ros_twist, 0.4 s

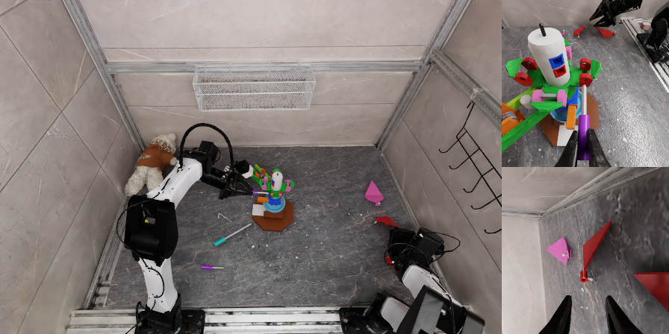R 256 -443 72, 77 -26 -58, -60 1 -80, 34. L 356 70 200, -10 -87 -48, -99 10 1, 10. Camera -122 67 897, 64 -1 -77, -1 -100 0

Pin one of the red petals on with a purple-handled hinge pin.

right_twist: {linear: {x: 0.017, y: -0.017, z: -0.017}, angular: {x: 0.03, y: -0.02, z: -0.03}}
right_gripper: {position: 0.032}
left_twist: {linear: {x: 0.000, y: 0.000, z: 0.000}, angular: {x: 0.00, y: 0.00, z: 0.00}}
left_gripper: {position: 0.000}
